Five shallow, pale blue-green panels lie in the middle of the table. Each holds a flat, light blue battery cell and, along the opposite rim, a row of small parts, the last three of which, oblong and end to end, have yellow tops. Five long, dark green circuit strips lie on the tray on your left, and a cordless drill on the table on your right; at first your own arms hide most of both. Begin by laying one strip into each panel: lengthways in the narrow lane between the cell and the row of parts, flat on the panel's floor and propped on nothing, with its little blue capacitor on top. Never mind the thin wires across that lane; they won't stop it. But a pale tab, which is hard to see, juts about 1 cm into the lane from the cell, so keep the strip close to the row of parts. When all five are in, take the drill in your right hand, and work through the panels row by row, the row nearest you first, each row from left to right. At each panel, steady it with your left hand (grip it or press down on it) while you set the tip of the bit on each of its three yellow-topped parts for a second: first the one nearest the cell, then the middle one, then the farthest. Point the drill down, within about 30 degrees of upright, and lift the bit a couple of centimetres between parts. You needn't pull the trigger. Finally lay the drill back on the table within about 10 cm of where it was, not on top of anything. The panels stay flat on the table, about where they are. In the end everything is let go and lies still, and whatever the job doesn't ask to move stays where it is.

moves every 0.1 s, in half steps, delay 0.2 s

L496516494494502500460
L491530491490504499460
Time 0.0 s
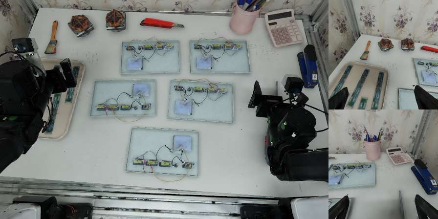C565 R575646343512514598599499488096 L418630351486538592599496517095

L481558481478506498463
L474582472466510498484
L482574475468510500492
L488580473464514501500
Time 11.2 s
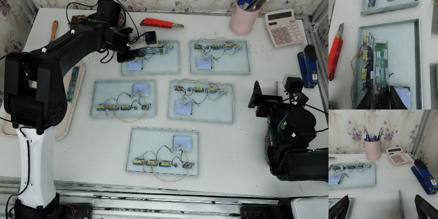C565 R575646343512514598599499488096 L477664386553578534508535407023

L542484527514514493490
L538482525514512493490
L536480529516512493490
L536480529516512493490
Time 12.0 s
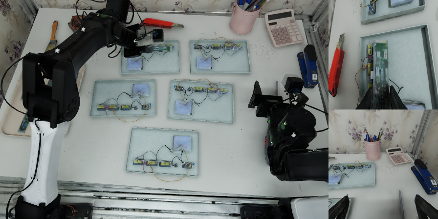C565 R575646343512514598599499488096 L483666391556577531501537407023

L521476518514506493490
L521476518514506493490
L521476518514506493490
L519478519514506493490
L517482515512504495490
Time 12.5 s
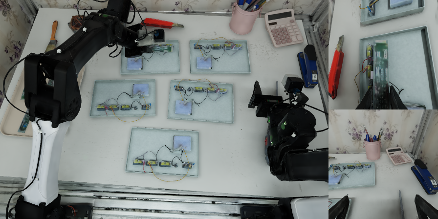C565 R575646343512514598599499488096 L484666391556577531500537407023

L509490511508502497490
L504498506
hold
hold
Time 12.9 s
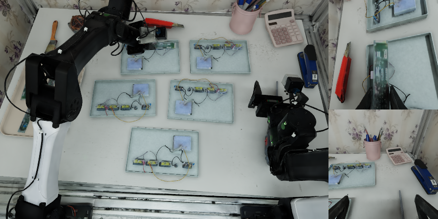C565 R575646343512514598599499488096 L486663393559573533499542409023

hold
L498504498
L498504498
L498504498
L498504498
L498504498
L498504498
hold
L498502498
L498502498
L498504498
L498502498
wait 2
L502512496
L505522492
L507530491
L510528495
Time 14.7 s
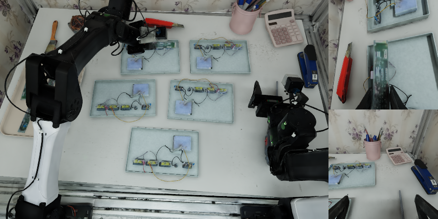C565 R575646343512514598599499488096 L487664393559573534499542409023

L508516505506500500490
L505514510508498499490
L501512512506498500490
L501516510
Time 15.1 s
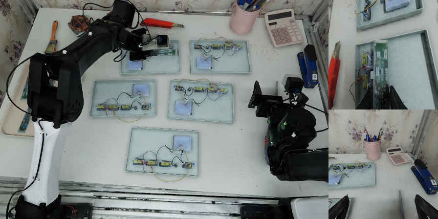C565 R575646343512514598599499488096 L488669391559574532498541409023

L501514512
L501512512
L501510516
L499508518
